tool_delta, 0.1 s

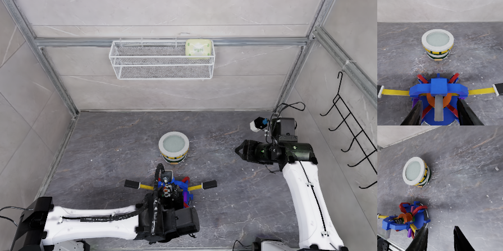R 193 635 423, -43 74 52, 89 45 10, 33. L -63 697 313, 1 50 87, 100 0 -2, 43. Camera 885, 0 76 65, 100 0 0

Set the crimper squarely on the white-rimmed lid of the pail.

R498500501500499500501 L497499520499500501501
